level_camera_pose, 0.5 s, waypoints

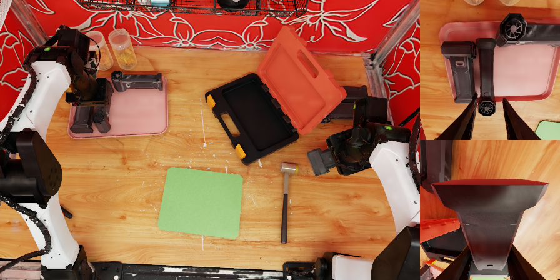R 347 750 296, 4 97 24, 32 22 -92, 50. L -306 750 456, 1 98 19, 100 -2 3, 46. Camera 852, 1 91 41, 100 -2 0
R587688324504597524532522408050 L424688364501598519600498503046

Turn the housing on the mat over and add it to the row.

R606694327489599498496498400007 L423688364499598519600500504046
